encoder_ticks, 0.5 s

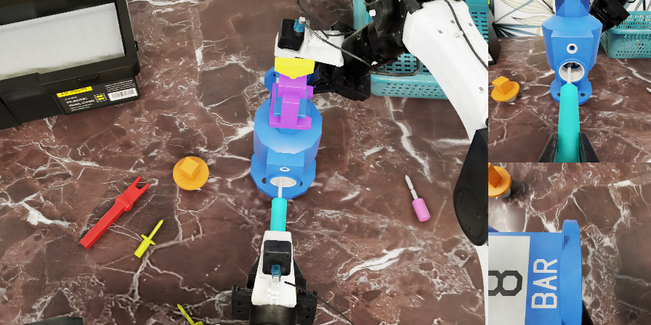R joints 14 135 122 -64 -32 -67, 469 -94 98, 4 56 -83, 100 -9 -2, 9. L joints -80 107 50 9 -68 -47, 220 -34 99, 95 -8 -30, -8 -100 1, 20. Camera 7 -2 857, 41 1 -91, 0 -100 -1
2203,3586,3436,1317,1687,1285,9,1139,3270,2616,2146,1277,1515,20

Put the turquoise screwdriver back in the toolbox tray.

2201,3590,3443,1309,1690,1287,0,1140,3258,2600,2157,1284,1524,0
